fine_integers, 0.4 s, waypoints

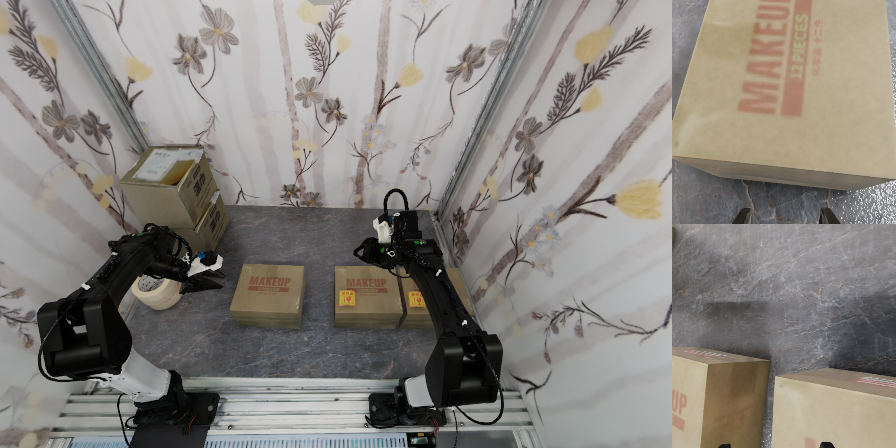R 357 -186 222, 44 56 -70, 9 -80 -59, 39. L 290 234 169, 8 -74 -67, -100 -8 -3, 31. Camera -111 -86 883, 67 -2 -75, 0 -100 3
35740,-18552,22240,-24305,779,-6017,3913,29000,23432,16896,18038,-16820,8343,3075

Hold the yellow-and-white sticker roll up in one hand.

43036,-32564,15963,-26562,-1656,-6425,4000,24998,13802,22749,16923,-13947,12985,3052
